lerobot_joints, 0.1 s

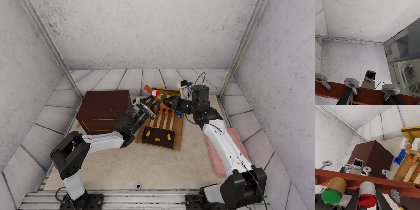R joints 13 77 76 -21 -41 34, 368 -110 354, 54 78 -31, 40 -56 -73, 24. L joints -44 105 62 67 0 -104, 381 -60 356, 66 -63 41, -12 45 89, 48. Camera -129 -73 881, 67 1 -74, 0 -100 -1
{"right_j1.pos": 12.9, "right_j2.pos": 77.5, "right_j3.pos": 76.0, "right_j4.pos": -20.9, "right_j5.pos": -40.7, "right_j6.pos": 34.2, "right_grip.pos": 26, "left_j1.pos": -43.8, "left_j2.pos": 104.7, "left_j3.pos": 61.6, "left_j4.pos": 67.3, "left_j5.pos": -0.1, "left_j6.pos": -104.2, "left_grip.pos": 52}

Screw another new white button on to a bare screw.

{"right_j1.pos": 13.3, "right_j2.pos": 77.6, "right_j3.pos": 77.0, "right_j4.pos": -23.2, "right_j5.pos": -41.1, "right_j6.pos": 45.0, "right_grip.pos": 21, "left_j1.pos": -43.8, "left_j2.pos": 104.7, "left_j3.pos": 61.6, "left_j4.pos": 67.5, "left_j5.pos": -0.1, "left_j6.pos": -104.0, "left_grip.pos": 40}
